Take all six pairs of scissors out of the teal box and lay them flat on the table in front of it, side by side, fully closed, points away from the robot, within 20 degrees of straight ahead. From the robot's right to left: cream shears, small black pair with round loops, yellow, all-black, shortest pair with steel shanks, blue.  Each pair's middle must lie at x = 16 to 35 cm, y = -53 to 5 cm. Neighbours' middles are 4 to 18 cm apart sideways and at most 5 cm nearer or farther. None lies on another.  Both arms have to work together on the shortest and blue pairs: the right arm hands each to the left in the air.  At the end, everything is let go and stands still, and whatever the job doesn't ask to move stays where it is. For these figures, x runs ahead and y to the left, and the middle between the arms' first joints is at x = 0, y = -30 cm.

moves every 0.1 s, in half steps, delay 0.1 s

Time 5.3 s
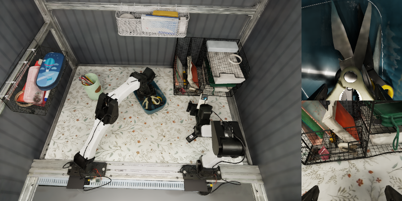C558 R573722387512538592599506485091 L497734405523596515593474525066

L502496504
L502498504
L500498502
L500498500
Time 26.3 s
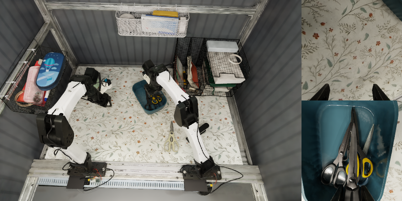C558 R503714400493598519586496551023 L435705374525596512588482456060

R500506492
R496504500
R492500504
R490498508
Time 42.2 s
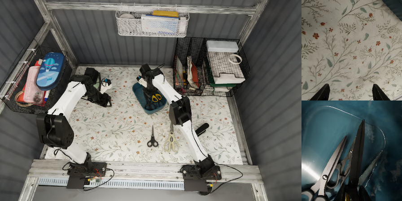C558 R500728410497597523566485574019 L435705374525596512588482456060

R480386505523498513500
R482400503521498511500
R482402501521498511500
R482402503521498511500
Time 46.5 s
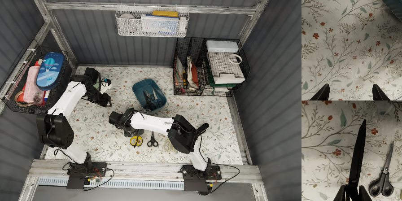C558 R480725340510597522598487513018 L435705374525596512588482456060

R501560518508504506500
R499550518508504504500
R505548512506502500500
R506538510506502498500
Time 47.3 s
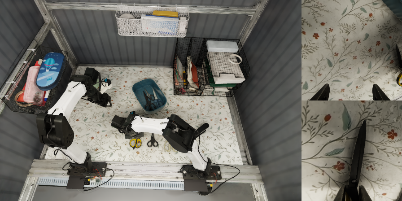C558 R478736341506597524599492510018 L435705374525596512588482456060

R518514503504500494500
R518512503504500492520
R520512503504500492520
R516508503502500494513
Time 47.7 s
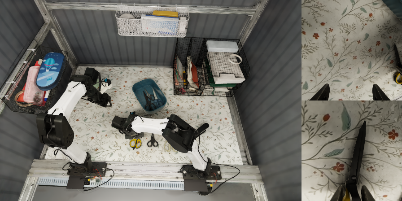C558 R478737342506597524599492510031 L435705374525596512588482456060

R514506501
R508504502
hold
hold
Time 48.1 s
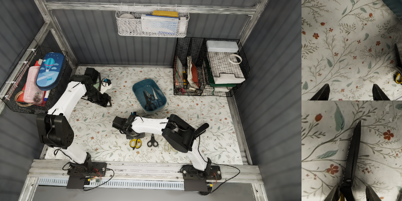C558 R480738342508596525599489509037 L435705374525596512588482456060

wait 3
R498494500
R496492500
R494474502
R492458502
R490428504
R492408504
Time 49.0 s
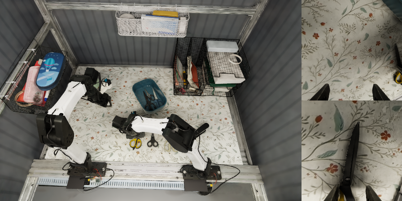C558 R480736342509596525599489509037 L435705374525596512588482456060

R514400507 L514502503498494500500
R538396508500502500500 L530504507498490500500
R579408516500504502500 L567510515496478500494
R601416525502504506500 L593516525494466500494
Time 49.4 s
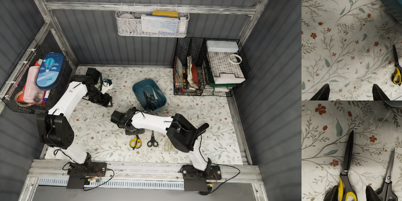C558 R482726344510596525599488508037 L438705373525596512589482458059

R626436532502504508500 L620520538494452502489
R632454534502502508500 L633522548494442502492
R628464538503500512500 L639522553494434502490
R618466538503498514500 L639522553494430502493
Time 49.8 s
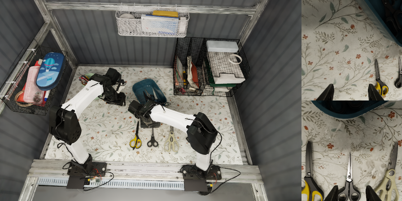C558 R505718350512596524599487502037 L459709376523597510594481473047

R614464540505496516500 L637524551492428502490
R612464542505494518500 L635524547492426504493
R614466542505494518500 L622526538490430504491
R614468542505492516500 L606528529488436507494
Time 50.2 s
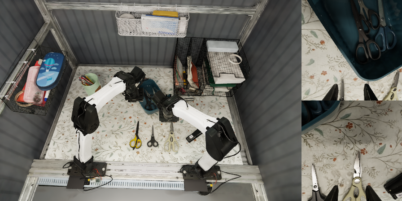C558 R529715357510597523599491495037 L485711384520597514598479501034

R602470539507490516500 L569526517488448509495
R590472534507488514500 L540524508491458510500
R559474525507486514500 L506520498491470512500
R533476520507486512500 L490516495493480510500
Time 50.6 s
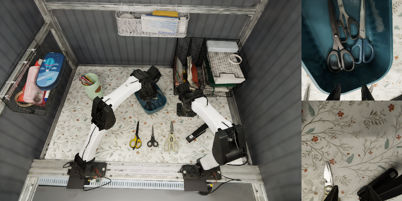C558 R550713363508597522599494491037 L500713388518597515595479523029

R505478514507486512500 L486516495495488510500
R489478511509488512500 L488516499496492510500
R482478509508490510500 L490516500498496508500
R483478511510494509500 L492516502500496508500
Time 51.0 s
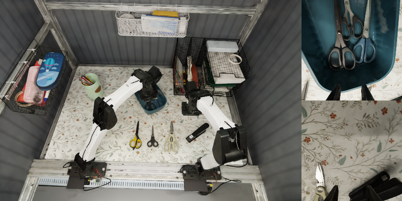C558 R554713364506598521600495495037 L500713388516598514594480529029

R485478511510496509500 L494516500498498508500
R485478511510496509500 L494516500498500506500
R486480509508496508500 L498512498
R490484506506498506500
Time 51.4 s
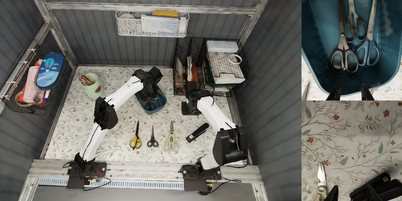C558 R554712364503597523600497496037 L499715388513598514594484530029

R494490506
R496492506
R498494506
R500494504
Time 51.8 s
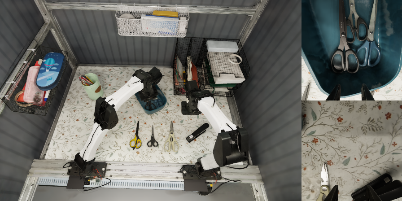C558 R553711365501597525600499497037 L499716388512598514594484530029

hold
hold
L500496500
L500494500
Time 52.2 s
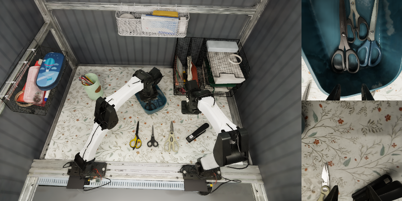C558 R553710365501597526600500497037 L499716388512598513594485530029

L500494500
L500492500
L500492500
L502490502
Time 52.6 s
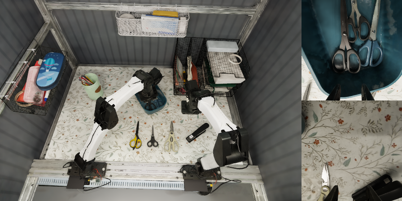C558 R553710365501597526600500497037 L498717387511599513594485530029

L502490502
L502490502
L502490502
L502490502
L502490502
L502496504500500498500
L500504504498498500500
L500524508492500502500
L498546508488500505500
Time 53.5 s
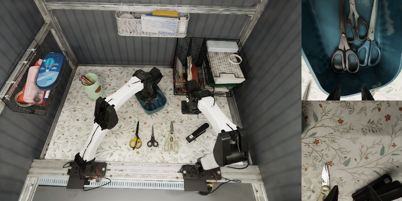C558 R553710365501597526600500497037 L499715388513598514594484530029

L496576506484500507500
L492608498481500511500
L492616496481498511500
L492610500484498509500
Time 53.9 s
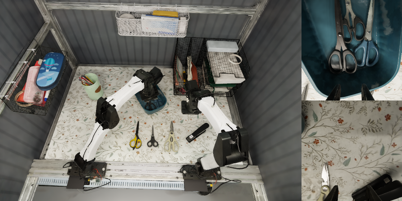C558 R553710365501597525600500497037 L500718388513598512595484529029

L494586504490498506500
L496578506492498504500
L496576506492498504500
L494568504492498504500
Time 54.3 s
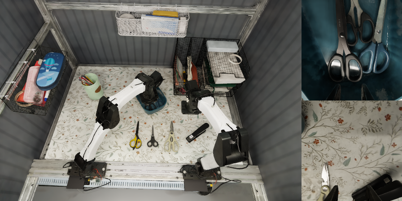C558 R553710365501597525600500497037 L500725388511599510595487529029

L494568504492498504500
L492568502492498504500
L492566502492498504500
L490564500492498504500
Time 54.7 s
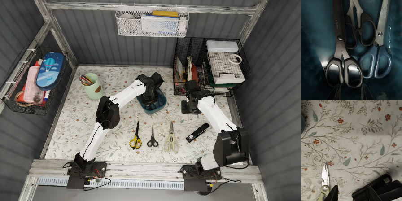C558 R553710365501597525600500497037 L500728388511599510595486529029

L492560502492498504500
L490558502492498504500
L490554502492498504500
L490558500492498506500
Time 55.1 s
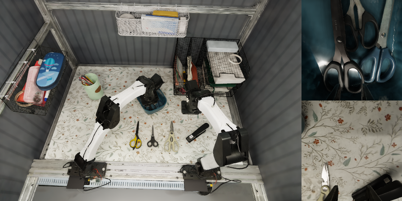C558 R553710365501597525600500497037 L500730388512599510595486529029

L488556499490496506500
L488554499490498506500
L488554497490496506500
L488554497490498506500
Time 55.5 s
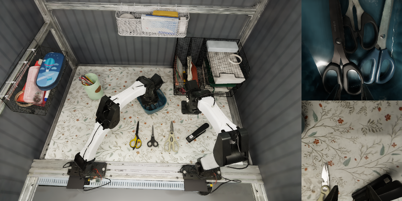C558 R553710365501597525600500497037 L501731389512599511595485529029

L486554497490496506500
L486554497490496506500
L488548497490498506500
L492536496492498504500
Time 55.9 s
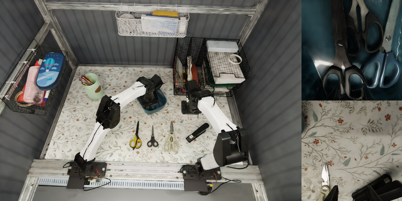C558 R553710365501597525600500497037 L500734389511599509595487529029

L498518496
L496518496
L496518496
L496510496
L498502496
L498492496
L498480498
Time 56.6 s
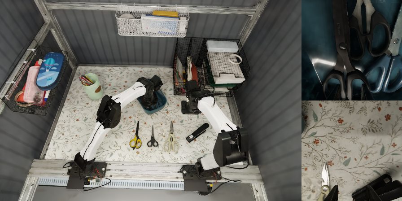C558 R553710365501597525600500497037 L499735389510599508595488530029

L498480498
L498478498
L498482498
L498486498
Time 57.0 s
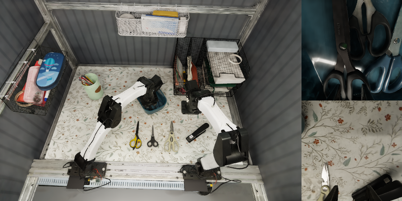C558 R553710365501597525600500497037 L499735388509599507595489530029

L500490500
L500496500
L500496500
L500500500
L502502502
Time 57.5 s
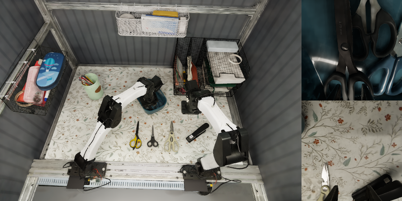C558 R553710365501597525600500497037 L499736388508599506595490530029

L504498504
L504496504
L504494504
L502490504
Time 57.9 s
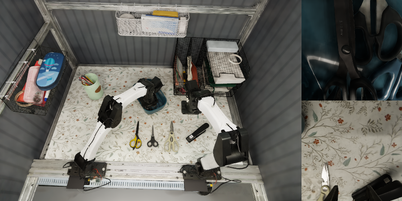C558 R553710365501597525600500497037 L499739388508600505595491530029

L504488504
L502488504
L502488504
L502488504
L502488504
L502488504
L502490504
L502488504504500498494
L502490504504500498494
L504488504504500498488
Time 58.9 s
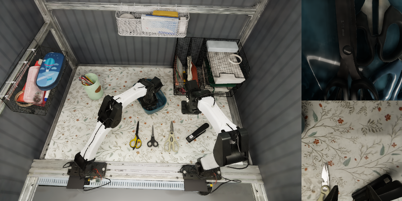C558 R553710365501597525600500497037 L498739388508600505595491530025

L506490504504500498488
L506488504504500498489
L504488502504500498494
L504488502504500498494
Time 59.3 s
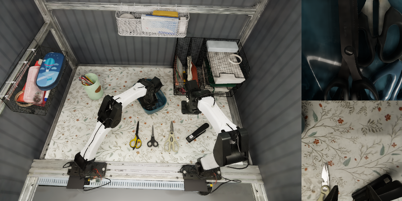C558 R553710365501597525600500497037 L498739388508600505595491530019

L504482504502500498494
L502476506502500498504
L503456512
L503438514
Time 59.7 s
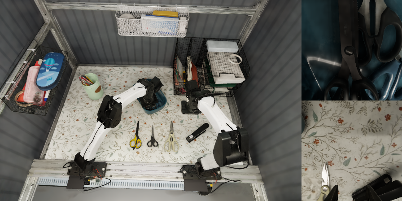C558 R553710365501597525600500497037 L499738388509599506595489530019

L501416514504500498500
L492418504502500500500
L484424493502500498500
L481420489508500494500
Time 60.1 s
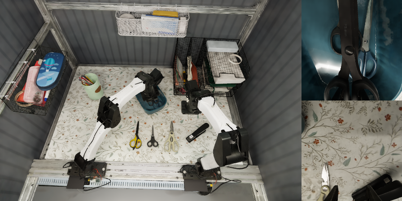C558 R553710365501597525600500497037 L502723393516598514594481529019

L483424489508500492500
L490412495513500489500
L498424504513500487500
L496454502508500494500
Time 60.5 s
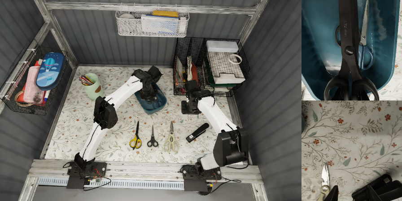C558 R553710365501597525600500497037 L500715392518597517593477529019

L496478500
L496488500
L496488500
L496488500
L496488500
L496488500
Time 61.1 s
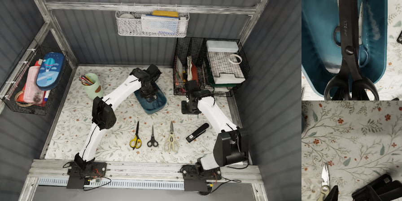C558 R553710365501597525600500497037 L500712392520596519593475529019

L498490500
L498494498
L500496498
L500496500
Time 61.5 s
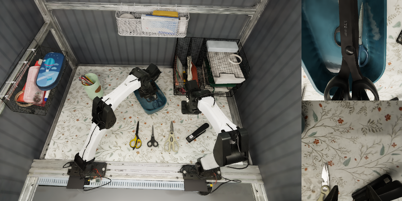C558 R553710365501597525600500497038 L500711392520596519592475529019

L500496500
L500496500
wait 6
L491498488500502500500
L485500477498504502500
L463500450496508506500
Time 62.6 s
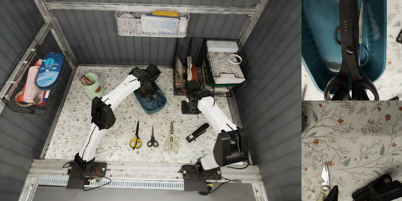C558 R553710365501597525600500497038 L499710391519596519593476528019

L453500432496512508500
L442502413497516512500
L439498409499518512500
L437504407499518514500
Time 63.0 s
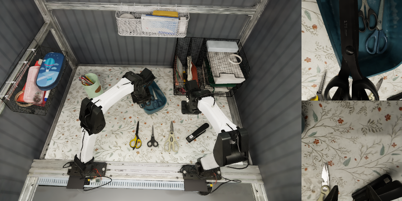C558 R553710365501597525600500497038 L489709378515598514595482525019

L437512401497520516500
L435522397495520518500
L431528395495520518500
L427530393495520520500
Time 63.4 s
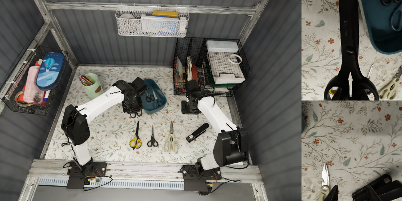C558 R553710365501597525600500497038 L477709361510599510598488516019

L425530394495522520500
L425530394493522522500
L421532392493522522500
R487502511500496500500 L427542403493518522500
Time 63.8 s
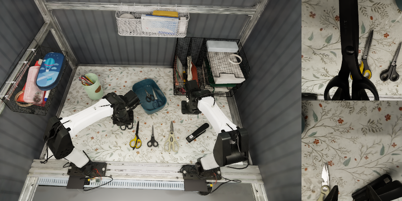C558 R553710365501597525600500497038 L465711343505600507600495506019

R475502519500494500500 L430550413491516522500
R444506545500486500500 L451568446493510520500
R417512562500478500500 L467584472493506518500
R394516579500472500500 L486594495497504512500
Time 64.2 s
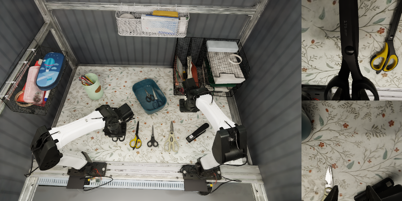C558 R548710369500597526600500501038 L456717330499600504600501499019

R382516590500470500500 L496598508500504508500
R377514596502468500495 L501592512500502508500
R375516596500466498495 L503582512500502506500
R378520588498464498494 L503564512
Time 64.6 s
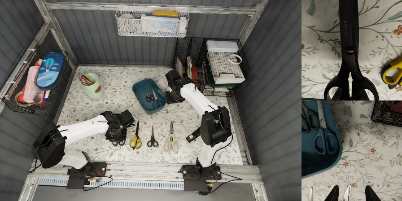C558 R529711385495596528599500517035 L455730330497600503600503497019

R380524582496464496500 L498554508
R391526567494466496500 L496544504498500508500
R399528557492466494500 L492538500498500510500
R428530534490472493500 L488532497496500510500
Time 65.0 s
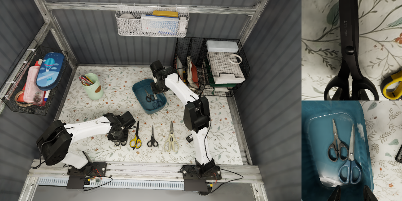C558 R509711403489595530594500533031 L456735331499600505600501496019

R451532516488478493500 L486528495496500510500
R481534489484486491500 L484524493495500512500
R495532482486492491500 L484524493495500512500
R501532476486494493500 L482524491495500512514
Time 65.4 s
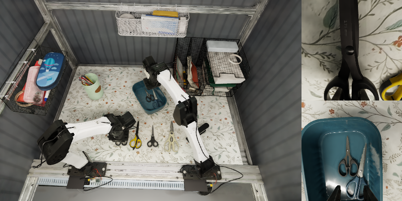C558 R500711409487595530591500541031 L457736332500600506600501496019

R497530482490494495500 L482524491495500512509
R493530486492496496500 L484520491495500510505
R493528488492496496500 L490512495496500508500
R495528488492496496500 L494504498
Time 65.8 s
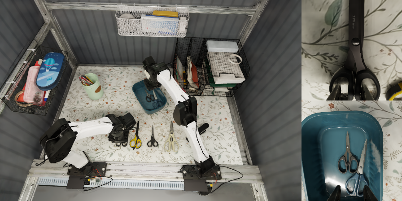C558 R501711408488595527591500542031 L455739331496600504600504496028

R496524492494498496500 L496502498
R498516496
R500508498
hold
